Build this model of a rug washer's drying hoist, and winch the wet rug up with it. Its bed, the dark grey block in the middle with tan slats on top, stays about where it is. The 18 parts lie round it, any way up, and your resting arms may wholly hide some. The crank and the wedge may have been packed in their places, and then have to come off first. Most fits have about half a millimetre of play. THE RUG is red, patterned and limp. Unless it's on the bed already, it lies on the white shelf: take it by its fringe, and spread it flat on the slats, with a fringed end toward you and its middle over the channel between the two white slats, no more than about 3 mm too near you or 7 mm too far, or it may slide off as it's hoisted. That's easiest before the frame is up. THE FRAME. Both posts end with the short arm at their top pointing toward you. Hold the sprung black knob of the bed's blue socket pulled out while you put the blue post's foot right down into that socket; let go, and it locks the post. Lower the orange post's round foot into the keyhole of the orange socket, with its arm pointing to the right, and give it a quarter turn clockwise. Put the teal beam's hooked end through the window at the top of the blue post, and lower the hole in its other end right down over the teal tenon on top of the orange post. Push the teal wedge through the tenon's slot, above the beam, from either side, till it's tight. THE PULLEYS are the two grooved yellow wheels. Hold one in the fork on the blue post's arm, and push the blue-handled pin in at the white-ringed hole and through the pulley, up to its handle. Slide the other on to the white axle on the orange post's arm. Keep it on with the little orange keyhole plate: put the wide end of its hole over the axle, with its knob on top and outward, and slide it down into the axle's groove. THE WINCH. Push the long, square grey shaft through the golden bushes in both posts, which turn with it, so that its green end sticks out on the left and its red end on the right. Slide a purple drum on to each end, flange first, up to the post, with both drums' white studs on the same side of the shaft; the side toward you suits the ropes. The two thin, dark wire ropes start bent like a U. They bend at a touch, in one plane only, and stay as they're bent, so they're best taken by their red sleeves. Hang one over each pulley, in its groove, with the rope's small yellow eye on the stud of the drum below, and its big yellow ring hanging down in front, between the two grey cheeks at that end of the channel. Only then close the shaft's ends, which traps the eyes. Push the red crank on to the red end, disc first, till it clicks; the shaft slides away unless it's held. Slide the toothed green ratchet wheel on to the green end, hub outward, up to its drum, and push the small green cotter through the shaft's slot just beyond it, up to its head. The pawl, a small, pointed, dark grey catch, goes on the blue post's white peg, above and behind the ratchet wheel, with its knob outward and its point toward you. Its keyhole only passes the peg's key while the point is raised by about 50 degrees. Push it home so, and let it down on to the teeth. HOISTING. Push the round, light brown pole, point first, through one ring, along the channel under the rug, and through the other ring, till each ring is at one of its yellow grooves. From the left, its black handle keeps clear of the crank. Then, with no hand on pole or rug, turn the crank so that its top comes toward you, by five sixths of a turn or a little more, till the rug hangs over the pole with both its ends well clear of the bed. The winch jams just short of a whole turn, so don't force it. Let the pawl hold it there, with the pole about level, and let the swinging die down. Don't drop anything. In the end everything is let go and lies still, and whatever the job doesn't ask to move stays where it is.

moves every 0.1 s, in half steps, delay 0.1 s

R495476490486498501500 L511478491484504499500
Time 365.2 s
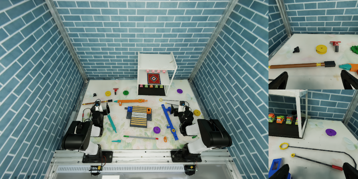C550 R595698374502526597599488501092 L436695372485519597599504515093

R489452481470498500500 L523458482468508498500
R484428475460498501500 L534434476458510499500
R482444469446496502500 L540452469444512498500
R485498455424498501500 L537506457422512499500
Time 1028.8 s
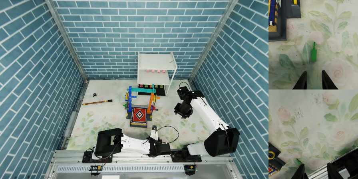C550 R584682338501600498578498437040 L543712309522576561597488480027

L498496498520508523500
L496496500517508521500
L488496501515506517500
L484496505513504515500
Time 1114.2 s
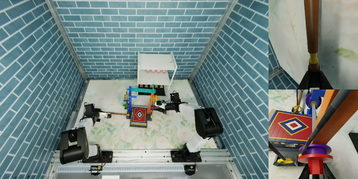C550 R543700367416551519508478597024 L429713361506576565491565424018

L498492498502494502490
L498494500
hold
hold
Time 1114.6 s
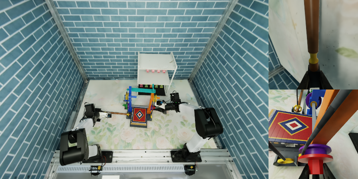C550 R543700367416551519508478597024 L428712361504576565491565425018

hold
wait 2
L500504500
L500508498
L500510498
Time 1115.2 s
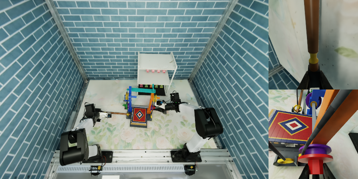C550 R543700367416551519508478597024 L428713360503576565492565424018

L500512500
L500502502
L498496504
L498496504
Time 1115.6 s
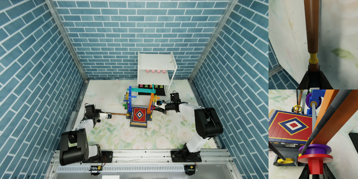C550 R543700367416551519508478597024 L428714360503576565492565425018

L498496504
L498496504
L498496504
L498496504
L500496504
L500496504
L500496504
L500496502
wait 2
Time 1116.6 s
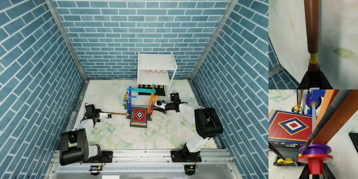C550 R543700367416551519508478597024 L428713360503576565492566425018

hold
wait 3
L500502502
L500506502
R498500500492500501490 L500510502
